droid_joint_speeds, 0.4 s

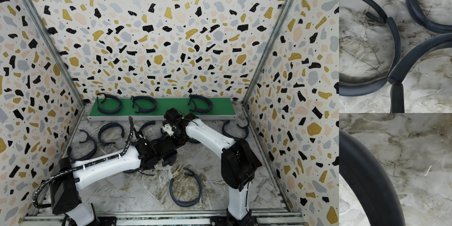R joints 38 110 93 -61 -6 5, 320 -47 120, 12 20 -97, 54 -84 -11, 18. L joints -60 95 80 -68 -37 -84, 247 80 164, 57 22 -79, 43 -90 5, 9. Camera -144 -25 876, 68 0 -74, -1 -100 0

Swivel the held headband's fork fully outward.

[0.00, 0.01, 0.00, 0.00, 0.00, -0.01, 1.00, 0.10, -0.22, -0.18, 0.23, 0.23, 0.03, 1.00]
